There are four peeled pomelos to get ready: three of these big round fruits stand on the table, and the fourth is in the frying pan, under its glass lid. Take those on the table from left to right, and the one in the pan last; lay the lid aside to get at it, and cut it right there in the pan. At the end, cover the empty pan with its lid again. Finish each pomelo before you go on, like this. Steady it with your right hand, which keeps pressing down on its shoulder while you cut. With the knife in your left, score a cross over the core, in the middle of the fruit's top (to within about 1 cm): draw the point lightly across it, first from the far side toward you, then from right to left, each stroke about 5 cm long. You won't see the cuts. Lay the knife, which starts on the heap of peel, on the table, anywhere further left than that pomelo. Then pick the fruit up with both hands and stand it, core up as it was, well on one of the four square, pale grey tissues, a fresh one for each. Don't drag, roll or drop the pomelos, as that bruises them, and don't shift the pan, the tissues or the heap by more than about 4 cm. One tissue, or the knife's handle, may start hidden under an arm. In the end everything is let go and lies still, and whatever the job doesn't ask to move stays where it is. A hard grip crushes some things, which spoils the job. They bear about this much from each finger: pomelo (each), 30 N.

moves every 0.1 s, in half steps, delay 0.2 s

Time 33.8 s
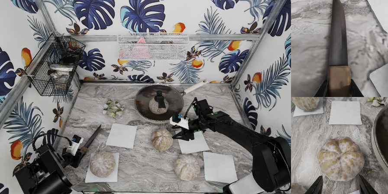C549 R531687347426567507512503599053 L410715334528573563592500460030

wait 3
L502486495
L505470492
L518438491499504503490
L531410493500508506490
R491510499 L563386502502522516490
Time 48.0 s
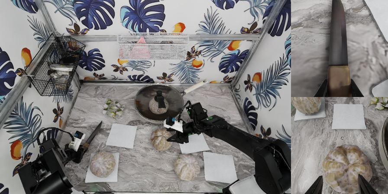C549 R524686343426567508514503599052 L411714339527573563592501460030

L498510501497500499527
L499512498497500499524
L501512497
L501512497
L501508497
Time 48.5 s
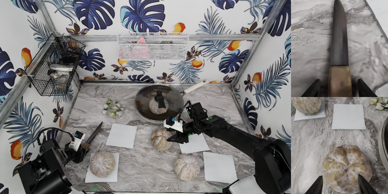C549 R524686343426567508514502599052 L411714340526572564592502460056

L499506498
hold
L499504498
L498484494
L497464491
L506436487494504500500
L512408491495510504500
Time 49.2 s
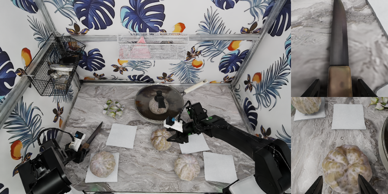C549 R524687343426567508514502599052 L411715340527572564592501460056

R514512503494498500515 L557414509486532509516
R527526505487496499515 L601440518473550512516
R554552508476490498534 L647468522461568515519
R579570507464488496526 L656482519456572519511
R562580494465486498513 L657494508464570518506
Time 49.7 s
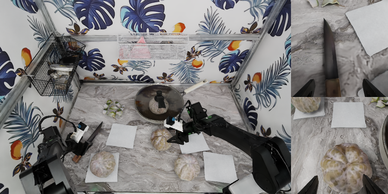C549 R526689345427568506513505599073 L420700344535576555584501445074

R534580477472484500500 L654496501475566518500
R504560464482484504500 L652496491494562513500
R490544467491488505500 L653492493510558509500
R491526471493494505500 L654492494529554502505
R495516474493496505500 L656490502544552497505
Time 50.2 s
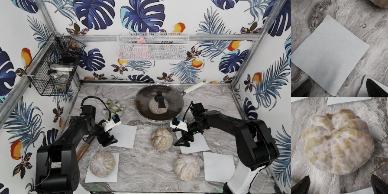C549 R535704349429570494511520597092 L453698350547585524551496414082

R499508479493498505500 L657492504552548489510
R501508480492498503500 L657484508558546485507
R502508478491498503500 L632490522553534482500
R502508478490498502500 L608502528545524483500
R503508480490498502500 L569516532530510489500
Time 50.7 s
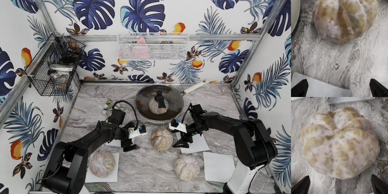C549 R534706348428570493508519598092 L486701345557580519515512402092

R503506484494500500500 L543528529519502493500
R502504489 L524512523514498497500
R502500493 L513500519512498498500
R500496500 L507492514508498499500
R501496502 L505494509506498500500
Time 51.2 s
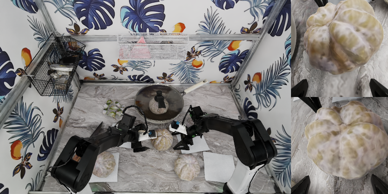C549 R534707345428569490507522597092 L500705347565572524506527404092

R499496503 L503496508
R499496503 L502496506
R499496503 L502498506
R499496503
R499496503
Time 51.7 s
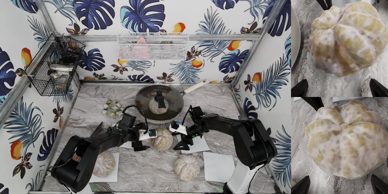C549 R534707345428568489507523597092 L500704349565571526506529405092

R499496503
R499496503
R499496503
R501496502
R489512506 L517516500
R477526508 L532532501
R471534509 L537540501
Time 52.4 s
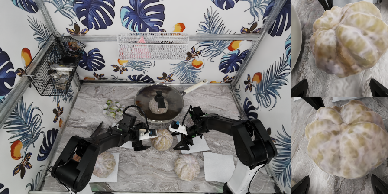C549 R534707345428568489508523597092 L501704349565571527507530405092

R471542509 L529536502
R475540503 L520518508
R476534498 L518506508
R467514497500494506500 L535488498504506492500
R453500500506490515500 L555474486505514483500
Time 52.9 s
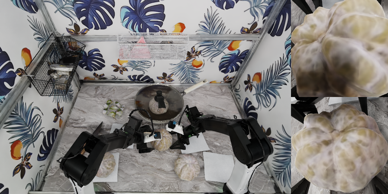C549 R530709347427568492508521597092 L506710349564572527506530405092

R445490501508486521496 L565460485507520478496
R437478504512484526500 L577448484509524471500
R435442503512484527495 L579410484510526471495
R435406503511484530507 L579374484513526467507
R423368505514488531500 L568338481513530467500
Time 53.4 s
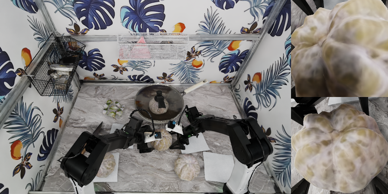C549 R529709347427568491509521597092 L507711349564572528507530405093

R414332510517490534500 L559302480518534463500
R378320522529492538500 L524308478523538459500
R343326530537494544500 L494330472525542457500
R316368521531496544500 L469372462520544456500
R308402516526496542500 L463404452514548458500
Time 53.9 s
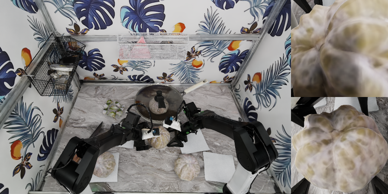C549 R523698346428569491511523597091 L500700348560575526507528404092

R307410520525494540500 L463420463510546458500
R305408532526494542500 L462424478510544458500
R306402546530494542500 L464422494511540455500
R310398557533494543500 L467422508511538453500
R315398571533496543500 L474424527511536453500
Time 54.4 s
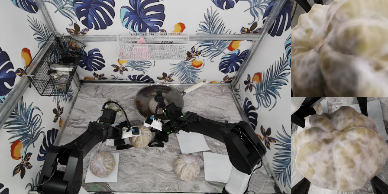C549 R499695344428569492514525596091 L476698347561576523504526403092

R318398574533494543500 L476428534509534454500
R326404571534492547500 L488440536509530454500
R333410562537490548500 L497454533509526454500
R361436541534488547500 L526482512506522453500
R383456524534486547500 L548504497504520454500
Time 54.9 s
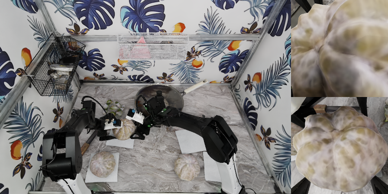C549 R478695355428569497518523596091 L455698359561576522499528404092

R401458515534484547500 L565506485504518454500
R407456515536484546500 L571502480504516454500
R411442512536484546500 L575486477502516454500
R411430514537484548500 L575474479502516454500
R430456513528488536500 L561476482501514461500
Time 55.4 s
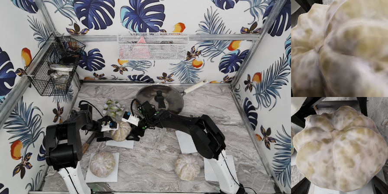C549 R473706357429570497520524595090 L450709361562576520499527404092

R450496508519492523500 L548490480499514468500
R478504504514494514500 L523488492502510478500
R507514502507498506500 L496486506506508487500
R513510500506498504514 L492482501504506488514
R517504500506498504500 L489482498500506487500
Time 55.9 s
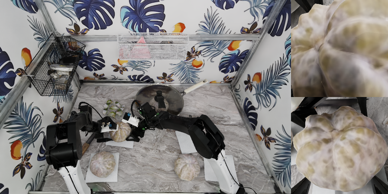C549 R473708357428569497519524595090 L450710362564574521498529404091

R522486502508498504500 L482470498498504490500
R528474500508498504500 L477464496497504491500
R519470506510498505500 L484470491497502491500
R512476510510500505500 L494482485495502491500
R506488511508500504500 L504490482492502490500
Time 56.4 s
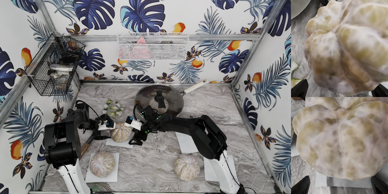C549 R477710353429570494518526595092 L446707364564573523496533406092

R505496509507500502500 L507490485494502489500
R504494511508500504500 L505490485494502489500
R504494511508500504500 L506490487495502491500
R502492512508500504500 L505490490495502491500
R498488511508500504500 L502492495497502492500
